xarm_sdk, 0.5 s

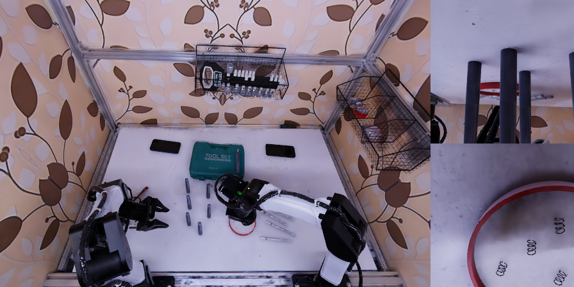R 224 -19 56, 9 9 -99, -26 -96 -11, 27. L 206 247 100, 5 -76 -65, 100 8 -2, 50. Camera -107 92 909, 63 -3 -77, -2 -100 3
right.set_servo_cartesian([224.3, -18.9, 56.4, -173.5, -3.5, -15.3])
right.set_gripper_position(246)
left.set_servo_cartesian([205.7, 247.0, 99.6, -178.3, 49.4, 95.9])
left.set_gripper_position(455)

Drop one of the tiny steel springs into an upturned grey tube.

right.set_servo_cartesian([239.4, -32.1, 26.3, -178.8, -0.8, -9.9])
right.set_gripper_position(238)
left.set_servo_cartesian([212.5, 213.3, 84.4, -179.6, 49.4, 94.9])
left.set_gripper_position(445)
